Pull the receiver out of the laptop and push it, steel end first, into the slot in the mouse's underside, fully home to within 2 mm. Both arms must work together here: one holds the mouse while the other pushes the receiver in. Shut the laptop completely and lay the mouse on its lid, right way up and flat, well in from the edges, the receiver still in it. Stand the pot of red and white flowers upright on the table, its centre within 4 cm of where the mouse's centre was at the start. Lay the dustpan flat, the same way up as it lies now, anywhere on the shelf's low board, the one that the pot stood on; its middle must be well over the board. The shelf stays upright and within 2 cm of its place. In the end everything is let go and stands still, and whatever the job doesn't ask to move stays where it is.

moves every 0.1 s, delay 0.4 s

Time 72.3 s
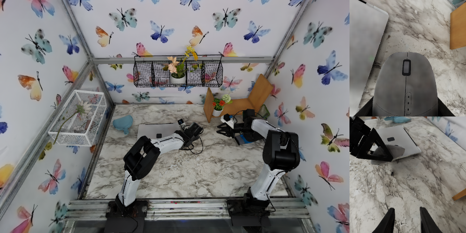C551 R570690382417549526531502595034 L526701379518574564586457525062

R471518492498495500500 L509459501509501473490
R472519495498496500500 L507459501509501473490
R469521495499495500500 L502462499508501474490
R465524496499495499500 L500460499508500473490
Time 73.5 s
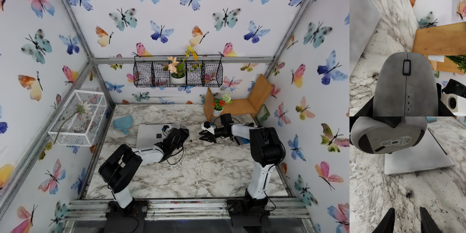C551 R541703377413548509511502599034 L518690374550545574541412526062

R492515503500503498500 L498454495511501474490
R496511503500503498500 L498452494511501473490
R498508503500503499500 L497455494511501475490
R500508501 L496457494510502477490
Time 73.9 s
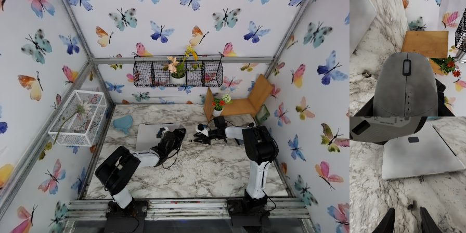C551 R534708377413548507510502600034 L515686373554532577522405524062

R501508500 L498458495510502478490
R502507500 L497460495510502480490
R502506499 L498462494510502481490
R502506499 L498466494509502484490
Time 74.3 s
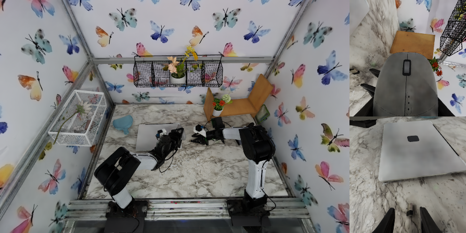C551 R532710378413548508510502599034 L513682372556520580504402522062

R501505499 L498469494508502485490
R501503500 L497471494508502485490
L498475495507502488490
L499478496507502491490
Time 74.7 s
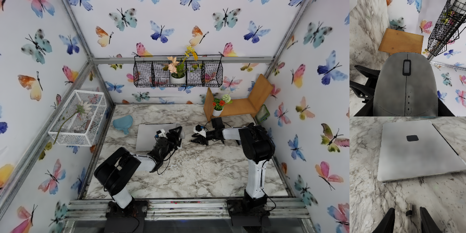C551 R532711378413548509511502599034 L512677371557509581490402518062

L500481497506502493490
L500484497505503494490
L500486497505503495490
L500487497505502496490
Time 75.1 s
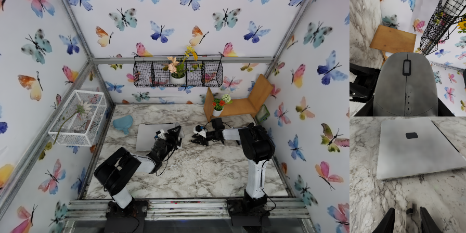C551 R532712378413549510512502599034 L511674370558502582482403515062

L501488497504502497490
L503491497503502498490
L502494498502502498490
L502496499
